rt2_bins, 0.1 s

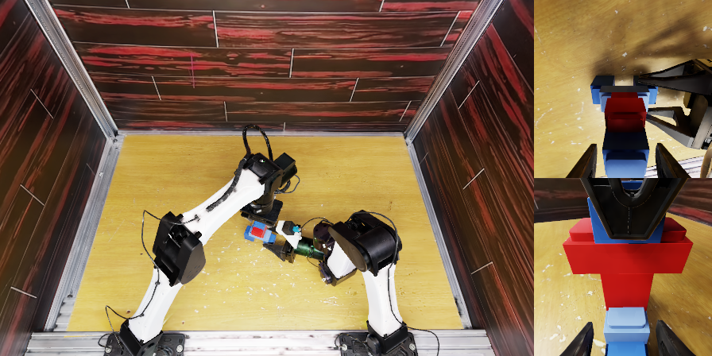R 299 -22 44, 34 92 -21, 94 -35 -2, 55. L 310 6 135, -3 3 -100, -35 -94 -2, 46. Camera -82 14 970, 54 -3 -84, -1 -100 3

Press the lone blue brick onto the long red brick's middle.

0 127 124 130 128 128 128 100 128 128 128 128 128 128 128
